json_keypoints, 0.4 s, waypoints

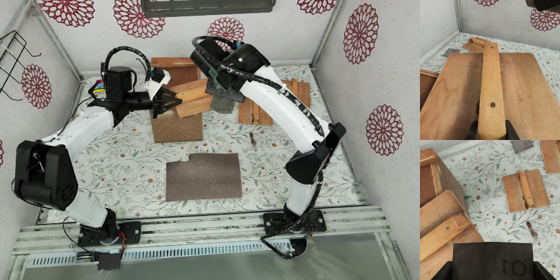R 329 -101 320, 62 -10 -78, -31 -94 -13, 64. L 360 60 249, 27 -91 -31, -96 -29 3, 19. Camera -186 -29 861, 53 -2 -85, -6 -100 -2
{"right": {"points": [254.9, -89.1, 413.5, 342.0, -61.7, 325.1, 315.8, -140.5, 314.5]}, "left": {"points": [327.3, 169.2, 286.3, 341.1, 54.1, 249.5, 378.7, 65.7, 248.4]}}

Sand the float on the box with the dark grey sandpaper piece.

{"right": {"points": [265.2, -70.1, 405.5, 351.0, -46.0, 316.4, 326.7, -118.7, 306.8]}, "left": {"points": [278.4, 139.8, 304.8, 345.2, 44.3, 274.6, 360.4, 57.2, 274.1]}}
